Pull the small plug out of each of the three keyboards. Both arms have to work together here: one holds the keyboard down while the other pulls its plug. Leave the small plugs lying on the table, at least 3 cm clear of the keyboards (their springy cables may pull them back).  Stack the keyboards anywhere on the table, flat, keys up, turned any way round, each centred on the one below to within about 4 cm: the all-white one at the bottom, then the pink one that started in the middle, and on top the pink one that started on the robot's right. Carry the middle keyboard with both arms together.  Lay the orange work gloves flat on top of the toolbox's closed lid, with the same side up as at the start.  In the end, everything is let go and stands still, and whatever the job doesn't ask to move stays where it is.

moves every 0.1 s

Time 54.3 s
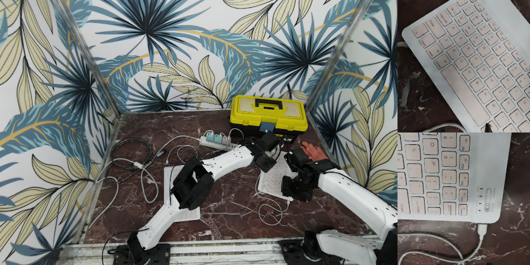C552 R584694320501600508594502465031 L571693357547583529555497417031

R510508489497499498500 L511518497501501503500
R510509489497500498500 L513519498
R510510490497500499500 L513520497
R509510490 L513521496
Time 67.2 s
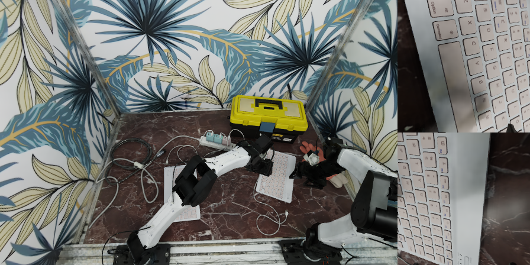C552 R599697337465593510586537464063 L570704352552585509575459448063

R503493530506497506500 L513455516508496485500
R503493526505498505500 L512457515508496487500
R503494521505499504500 L510459515508497488500
R502493517505499503500 L509460514508497489500
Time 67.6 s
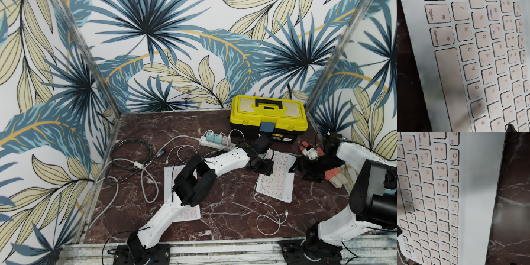C552 R600697343461592511585540466063 L571704353555583510575457449063

R501495515504500503500 L508461514508498490500
R501496515504500502500 L508463514508498490500
R502497517504500502500 L508464513507498491500
R502498517504500502500 L507465513507498491500
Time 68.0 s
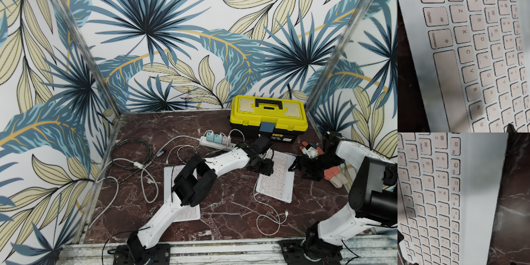C552 R600697345461591512585541466063 L572704353556582510574456449063

R501497517504500502500 L507466513507498491500
R500496514503500501500 L507466513507498491500
R500495511503500501500 L506466513507498492500
R500494510503500501500 L506466513507498492500
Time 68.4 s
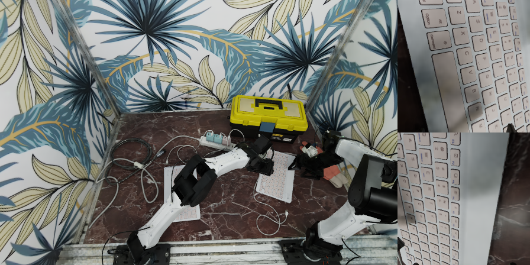C552 R601698347461591512585541467063 L572704353556582511574456449063

R500495509503500502500 L506466513507498492500
R499495509503500502500 L505467512507498492500
R499495508503500502500 L505468511506498493500
R499495507 L505468511506498494500
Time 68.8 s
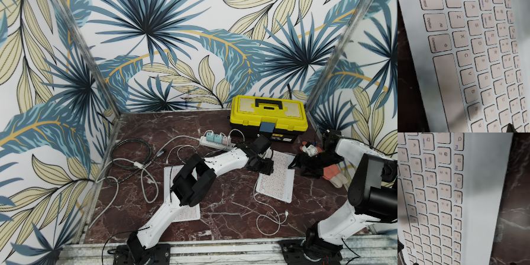C552 R601697348460591513585542467063 L572703354558581512573455449063

R499497505 L506472510505498494500
R499498502 L505481506504499496500
L504491503
L502499501
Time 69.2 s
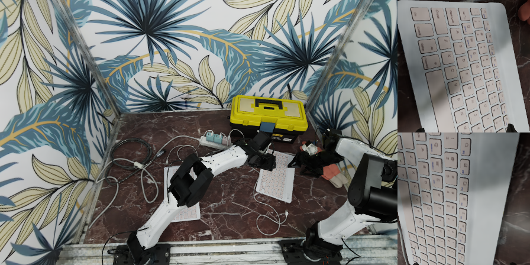C552 R600696349459590515584543468063 L573696356562577516571453448063

hold
hold
L501503499
L500504499
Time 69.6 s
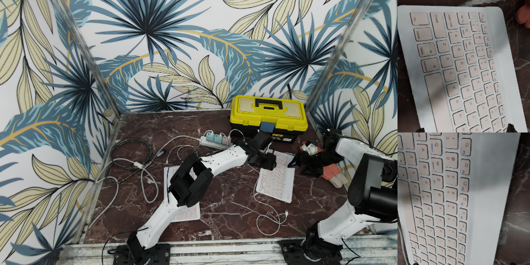C552 R600696349459590515584543468063 L574695357562576517571453448064

L499505498
L499506498
L499506498
L499506498
L499506498
R498507497500501499500 L497512498
R495512495 L496517498499502501500
R495512493 L496517498
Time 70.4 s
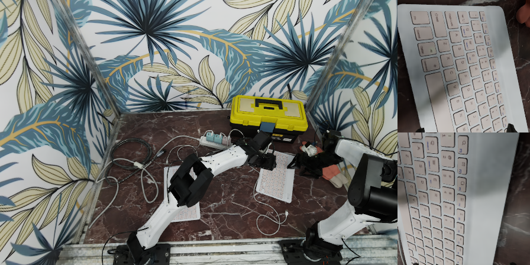C552 R600699348459590514584543467063 L574696356562577516571454448064

R495512495499502499500 L496519499
R496511498 L498519500
R496511498500502499500 L498520500
R497510497 L498520500
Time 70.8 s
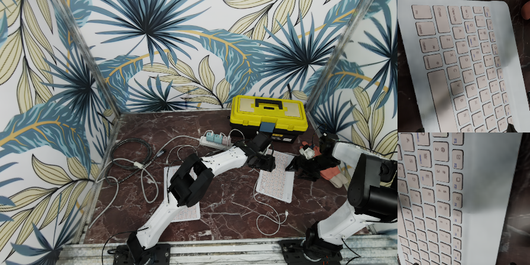C552 R598701347459590514584543466063 L573697356562577517571454447064

R498510497 L498521500
R498511498 L498522500
R497512497 L498524500
R497511497 L497525499
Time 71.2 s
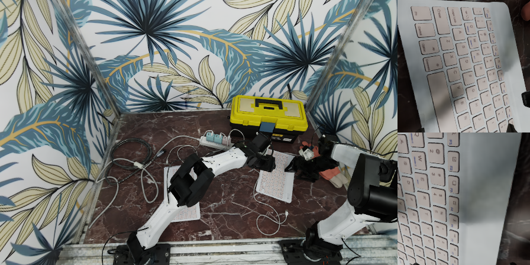C552 R598703347459590516584544467063 L574698356563576517571453447064

R497511497 L497526499499502502500
R498508497 L496524498499502502500
R498507496 L497522498499502502500
R498506496 L496520498499502502500
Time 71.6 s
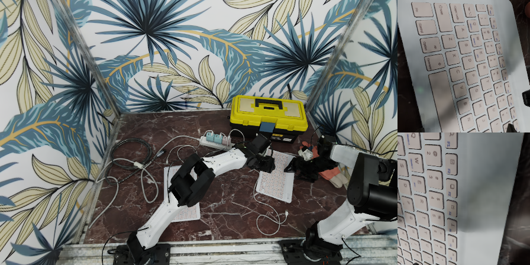C552 R598704348460590516584544467063 L574700356563576517571454447064

R498506495 L497519499
R498506495 L497519499
R498505495 L497519499
R498504496 L496517498
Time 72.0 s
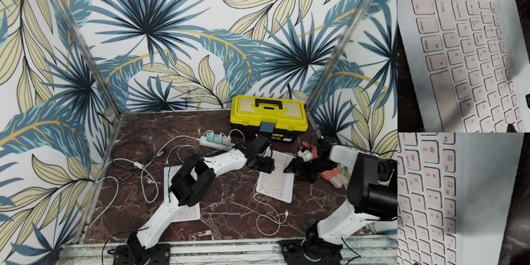C552 R598705347459590515583544466063 L573702356562577516571454446064

R500503497 L497512498
R501502498 L499504499
R501501499 L500502499
L500502499
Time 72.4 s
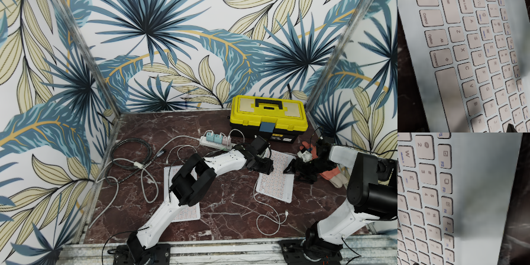C552 R597706346460590514583543465063 L573704356562577516570454446064

L499502499
L499502499
L499502499
L499502499
L499502499
L499502499
L499502499
L499502499
R499500502 L501503498
R497501504 L502505497
R496501504 L503504496
R495501504 L504504496
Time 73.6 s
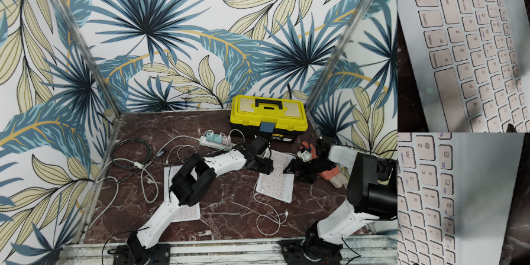C552 R597706347460591514584542465063 L573704356562577516570454446064

R496501503501500500494 L503504497499500501494
R497501502501500500494 L502504499499499501494
R498501502500500500478 L502505499499499501478
R499501501500500501482 L502504498499499501482
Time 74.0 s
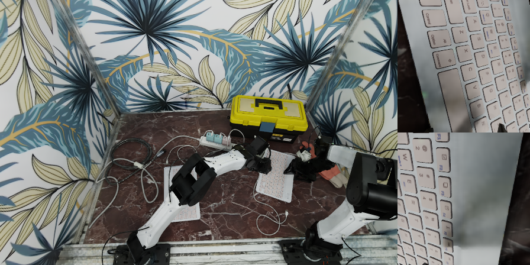C552 R598707347462592514585540465046 L572705357561577517571455446045

R497499501501500502490 L504502497499500500490
R494497502502500504500 L507500493
R494497502502500504500 L507500494
R494497502502500504500 L507500494
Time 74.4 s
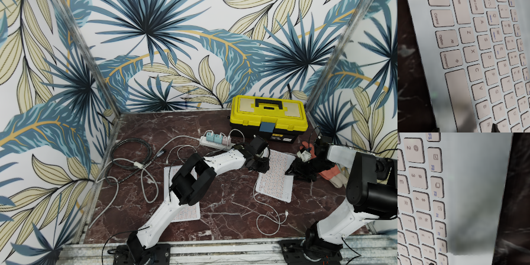C552 R598707347463592513585539464041 L572705358561578517572455447041

R494497502502500504500 L506500494
R494497502502500504500 L506500494
R494497502502499504500 L506500494
R494497502502499503500 L506500494
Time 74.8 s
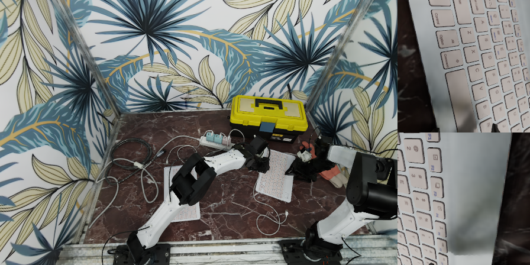C552 R598707347463592514584540464041 L572705358560578517572455448041

R494497502501499503500 L506500494
R494497502501499503500 L506500494
R494497502501499503500 L506500494
R494497502501499503500 L506500494
R495497502501499503500 L506500494
R495498502 L506500494
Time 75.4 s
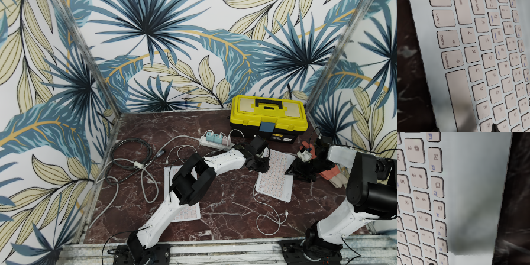C552 R598707347462592514584540464041 L572705358560578517573455448041

R495498501 L506500494
R495498501 L506500493
R495498501 L506500493
R495498501 L506500493
R495498501 L506500493499502498500
R495498501 L506500493
R496494505502499503500 L511485492500503496500
R497490508503499503500 L516471492501504493500
R497486508503499503500 L517466491501505493500
R498482508503499503500 L519461490501505492500
R499478508503499502500 L520456489501506490500
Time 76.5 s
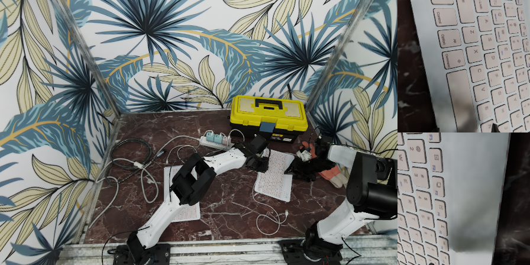C552 R597706347460590514583543464041 L570705358557580517575457449041

R500476508503499501500 L522450489502506489500
R500475506504499500500 L522447487503506488500
R500474504504499499500 L522443486503507487500
R499476501504499499500 L521442483504507487500
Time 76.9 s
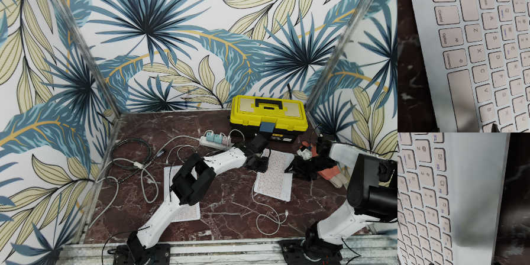C552 R595702347457589514582545464041 L569705357555582516576458451041

R499478499504499499500 L521438481504507486500
R498482496503499498500 L521435480505507485500
R496485493503499498500 L520433478505507485500
R497490495502499498500 L521433481505507484500
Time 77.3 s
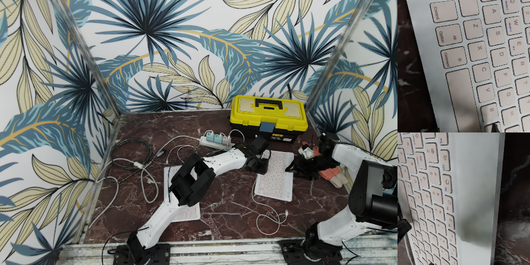C552 R594697346457589517582546466041 L568705354554583514577459451041

R498495496 L523434485505507484500
R499497498 L524434489506507483500
R497497495 L523432487506507483500
R497497495 L523432487506507483500
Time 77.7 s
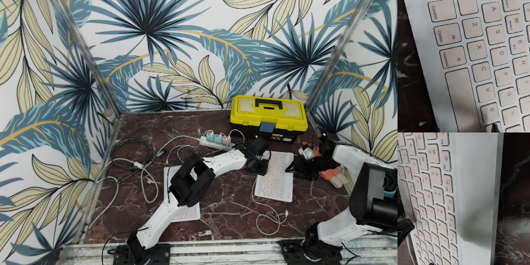C552 R594696345457589517582547466041 L568705353553583514577459451041

R498497495 L524432488506507483500
R500498497 L526431489506507482500
R501499498 L526431490507507482500
R501499497 L526431490507507482500
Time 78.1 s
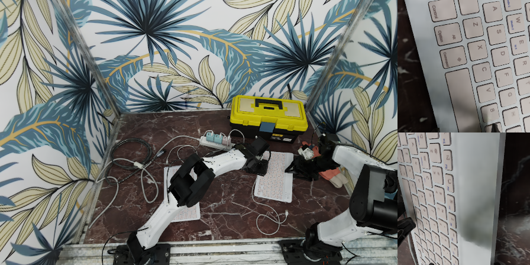C552 R593696344457588517582547467041 L567705353553584514577459451041

R501499498 L526431490507507482500
R501499498 L526432491507506482500
R499499496 L525433490506506482500
R496500492500499499500 L523434487506505482500
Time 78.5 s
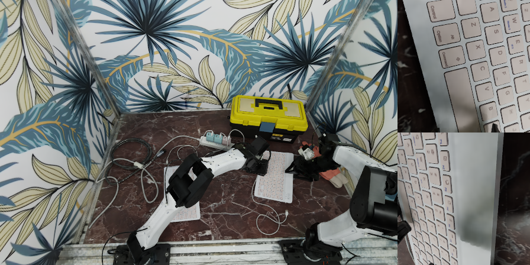C552 R593695344457589517582546467041 L567703352553583514577459451041

R494500489 L522435484506505483500
R492500488500497499500 L521436483506504482500
R490500489500497499500 L521436485507504482500
R488501489500497500500 L519437485507503481500
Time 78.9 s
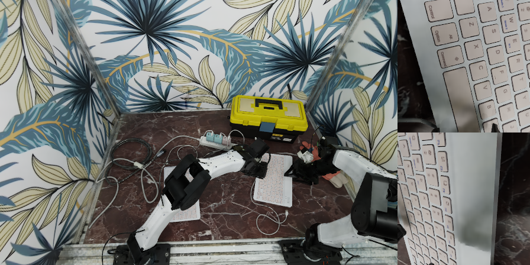C552 R591695340457589516583546468041 L564701348552584513578459452041

R488501490500497500500 L520438486508503480500
R486501491 L519438486508502479500
R485500492501497500500 L518438488509502479500
R483499492501497500500 L516438490509501479500
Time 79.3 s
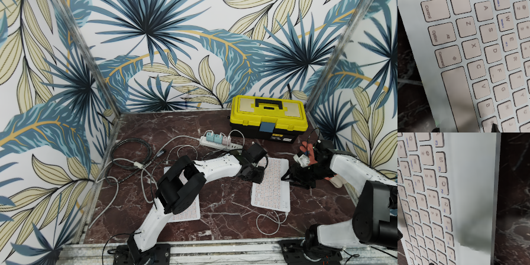C552 R587696335456589514584546470041 L559700342551585513579460454041

R482499494502497499500 L516438493509501478500
R479499495502497499500 L513439496509501478500
R477500495502498499500 L512440498510500478500
R475499497502498500500 L509441501510499478500
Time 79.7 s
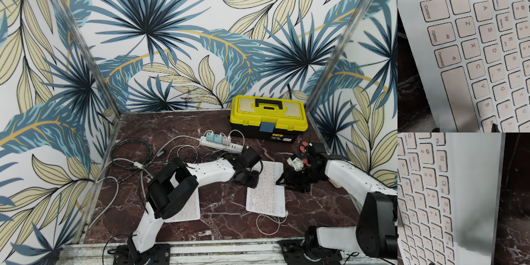C552 R580696331456589511585545474041 L553700337549586513581461456041

R474499500503498500500 L507442504511499478500
R472499503504498500500 L505444506511498477500
R470499506506499500500 L503447509511498478500
R469499509507499500500 L502447513511497477500
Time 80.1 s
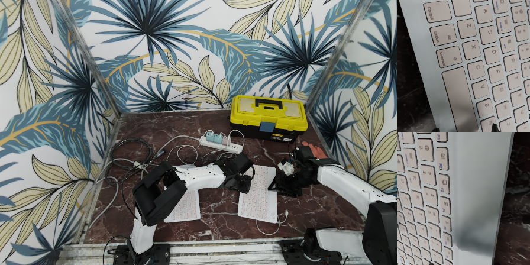C552 R570697325456590505587544477041 L542699331548586515582462458041

R468497514508499501500 L501447517511497477500
R467496519509499502500 L501448520512496477500
R466495523510500502500 L499450520512496477500
R464495527511500502500 L498454519511497479500
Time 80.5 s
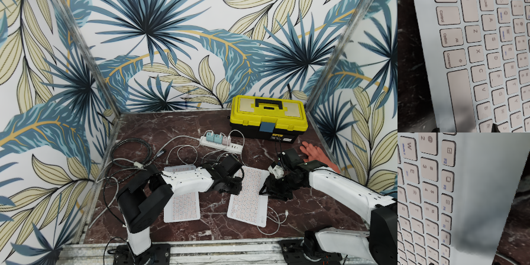C552 R561698322457590501588543480041 L534698331549585518583460460041

R462495530511500503500 L496457518511497480500
R472499531509502498500 L478473518509494488500
R479503531508505494500 L458497517505491498500
R481506530508505493500 L451510518503489502500
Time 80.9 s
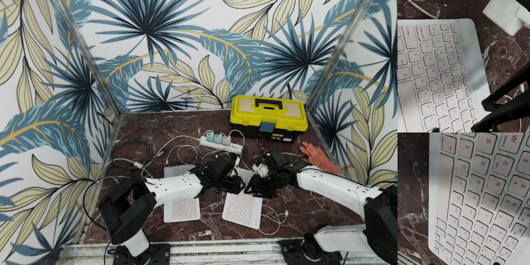C552 R544696323447585499584553489041 L535688329567571521571446455041

R483508530509506492500 L450512521503488503500
R488511531509507491500 L454513520504490504500
R492513532510508490500 L457515519505491504500
R499517532510509489500 L462520518505492504500
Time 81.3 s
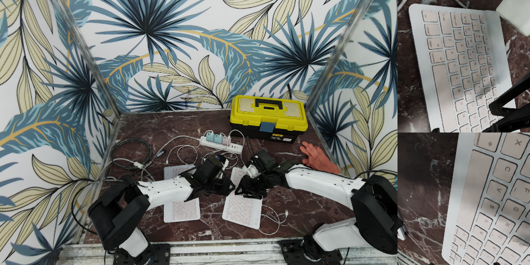C552 R535698323446584496584554491041 L526692329566572523573446458041

R504519532510510489500 L466523516505492505500
R509516532510510489500 L472517517505492504500
R513516530510509489500 L476515518505492504500
R515516528510509489500 L477516518504492505500
